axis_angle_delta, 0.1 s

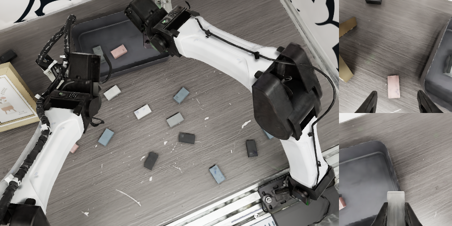R 517 -149 81, 51 -22 -83, -38 -93 1, 21. L 467 138 70, 57 26 -78, 40 -92 -1, 55. Camera 147 -5 760, 22 -10 -97, -40 -92 0

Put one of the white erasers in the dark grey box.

right position: 1.7 4.0 0.3; rotation: 0.02 -0.08 1.00 7.7; gripper: 1.4
left position: -0.1 0.4 -1.5; rotation: 0.02 0.20 0.98 3.1; gripper: 5.6
